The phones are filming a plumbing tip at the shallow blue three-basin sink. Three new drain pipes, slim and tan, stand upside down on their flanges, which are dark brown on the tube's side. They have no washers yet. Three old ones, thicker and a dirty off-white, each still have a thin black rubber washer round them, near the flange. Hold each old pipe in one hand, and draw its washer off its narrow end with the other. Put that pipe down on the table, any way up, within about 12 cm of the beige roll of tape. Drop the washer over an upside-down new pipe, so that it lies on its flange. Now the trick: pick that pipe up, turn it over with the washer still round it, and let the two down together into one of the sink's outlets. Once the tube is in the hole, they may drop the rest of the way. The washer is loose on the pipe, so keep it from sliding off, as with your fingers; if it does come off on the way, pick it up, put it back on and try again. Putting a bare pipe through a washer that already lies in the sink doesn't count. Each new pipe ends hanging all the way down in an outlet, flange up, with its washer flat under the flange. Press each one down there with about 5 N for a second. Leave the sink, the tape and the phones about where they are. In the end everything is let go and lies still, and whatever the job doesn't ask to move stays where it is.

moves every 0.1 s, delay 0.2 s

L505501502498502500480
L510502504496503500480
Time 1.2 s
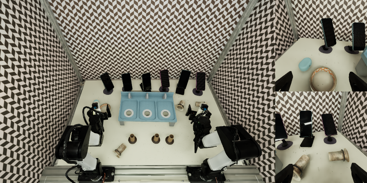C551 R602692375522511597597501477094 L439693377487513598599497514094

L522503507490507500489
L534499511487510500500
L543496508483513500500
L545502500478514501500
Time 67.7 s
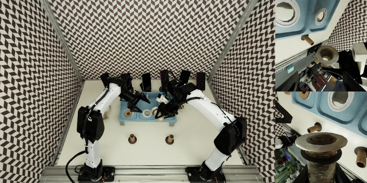C551 R532674343443580481577560523038 L515669358581554476559428537073

R493494499500499505490
R496496500500500503490
R498498501 L500503500
R500499500 L500503500
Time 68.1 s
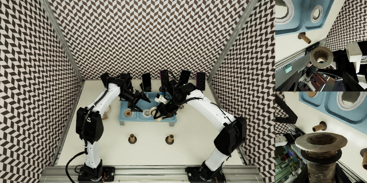C551 R530673343440577479573564524038 L516667358582552477557426536073

L500502500
hold
hold
L506505500
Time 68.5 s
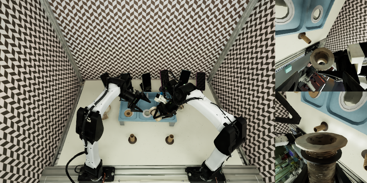C551 R530672343439576479572565524038 L516668358582552477557426537073

L513509499
L518512498
L520511496
L518508498
L514507500
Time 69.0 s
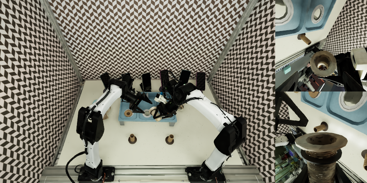C551 R530672343439576479572565524038 L519671357582551476557427538073

L512504501
L510504501502498501500
L509503501503498501500
L508504501503499501500
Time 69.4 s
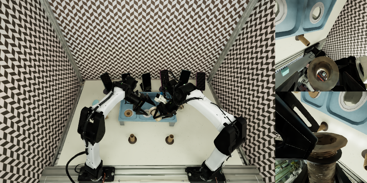C551 R530672343439576479573565523038 L524673356583550475556427538073

L508504501503499502500
L507504501503499502500
L505504501503499502500
L502504502503499502500
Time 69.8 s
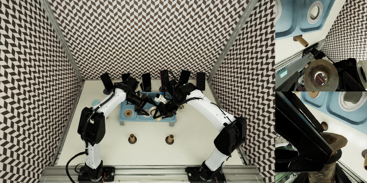C551 R530672343439576479573565523038 L526674356583550476555426539073

L501502502503499502500
L501502502503499503500
L500502502503500503500
L500502501503500502500
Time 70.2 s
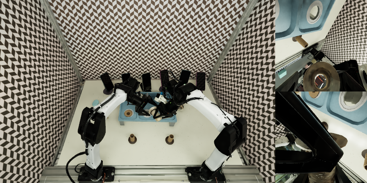C551 R530672343439576479572565524038 L526674356583550476555426539073

hold
hold
hold
hold
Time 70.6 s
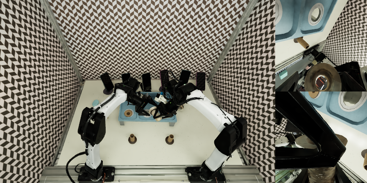C551 R530672343439576479573565524038 L526675356582552477557427538073

hold
hold
L501499500500500500465
L501499500500500500465
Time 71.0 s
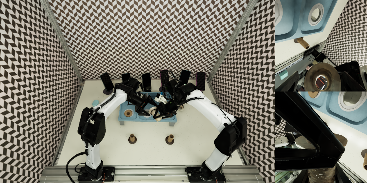C551 R530672343439576479573564524038 L526675356582552477557427538073

L500499500500500500480
L499501500499500501483
L499501500499500501483
L499501500499500501483
